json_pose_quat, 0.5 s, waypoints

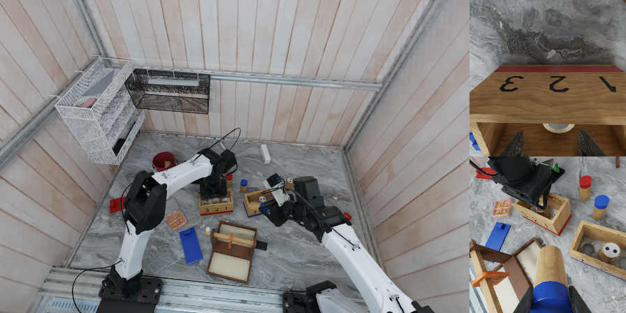R 247 -122 204, 37 65 -66, 69 -67 -27, 30. L 330 69 80, -3 2 -100, 22 -98 -3, 48. Camera -106 -41 880, 64 4 -77, 9 -100 2
{"right": {"position": [0.247, -0.122, 0.204], "rotation": [0.268, -0.859, -0.304, -0.312], "gripper": 0.030}, "left": {"position": [0.330, 0.069, 0.080], "rotation": [0.014, -0.994, -0.109, 0.015], "gripper": 0.048}}

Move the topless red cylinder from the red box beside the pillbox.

{"right": {"rotation": [0.269, -0.859, -0.304, -0.312], "gripper": 0.019}, "left": {"position": [0.335, 0.064, 0.058], "rotation": [-0.002, -0.993, -0.114, 0.000]}}
